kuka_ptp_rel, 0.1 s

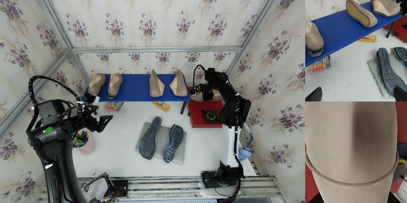R joints -6 137 132 -70 7 -91, 519 -359 115, 26 -13 -96, 96 -6 27, 75. L joints 24 62 74 -63 52 43, 261 278 331, 69 -55 -47, -62 -78 0, 94. Camera -74 83 789, 64 -6 -76, -8 -100 1

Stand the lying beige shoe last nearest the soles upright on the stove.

R: PTP_REL {A1 0.01, A2 -0.18, A3 0.20, A4 0.69, A5 -0.19, A6 -0.02}
R: GRIP(33.5)
L: PTP_REL {A1 0.11, A2 -0.02, A3 -0.05, A4 -0.07, A5 0.18, A6 -0.01}
L: GRIP(93.7)
